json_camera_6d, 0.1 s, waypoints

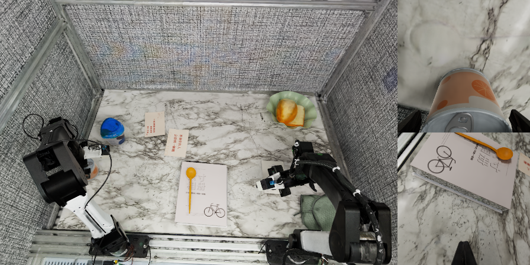R 220 192 863, -74 35 58, -23 -93 28, 0. L -452 136 967, 0 57 82, 33 78 -54, 92. Camera 933, 0 -56 -83
{"right": {"position": [0.220, 0.192, 0.863], "rotation": [-0.637, -0.070, -0.768, -0.231, -0.933, 0.277], "gripper": 0.000}, "left": {"position": [-0.452, 0.136, 0.967], "rotation": [0.945, -0.269, 0.184, 0.326, 0.776, -0.540], "gripper": 0.092}}

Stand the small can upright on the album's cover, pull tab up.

{"right": {"position": [0.221, 0.191, 0.863], "rotation": [-0.637, -0.062, -0.768, -0.237, -0.932, 0.272], "gripper": 0.000}, "left": {"position": [-0.452, 0.136, 0.968], "rotation": [0.945, -0.271, 0.182, 0.326, 0.777, -0.538], "gripper": 0.074}}
